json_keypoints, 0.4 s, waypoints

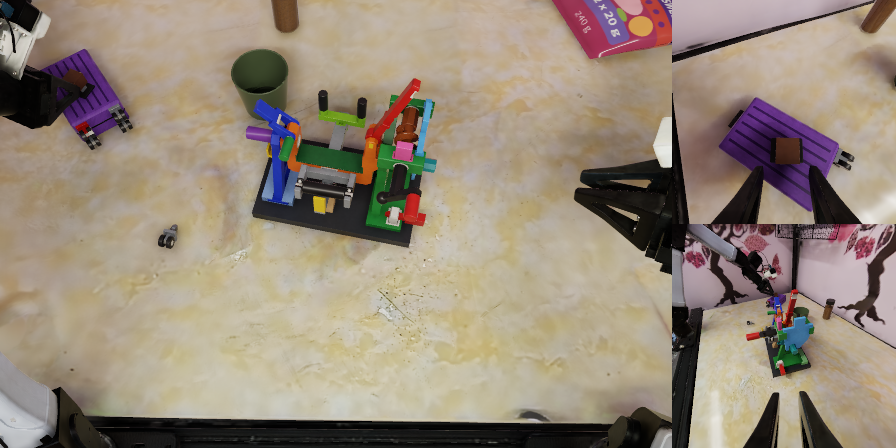R 248 -231 235, 44 85 -29, 89 -46 0, 19. L 485 412 84, 64 -29 -71, -41 -91 1, 41. Camera -2 12 712, 41 1 -91, 1 -100 -1
{"right": {"points": [196.0, -333.5, 270.0, 230.9, -222.4, 235.0, 265.9, -240.4, 234.9]}, "left": {"points": [408.1, 447.3, 169.0, 472.2, 384.2, 83.9, 497.2, 439.8, 83.3]}}

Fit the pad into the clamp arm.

{"right": {"points": [196.0, -333.5, 270.0, 231.0, -222.6, 234.6, 265.9, -240.5, 234.5]}, "left": {"points": [421.6, 439.8, 158.3, 486.2, 376.8, 73.4, 511.6, 432.8, 73.5]}}
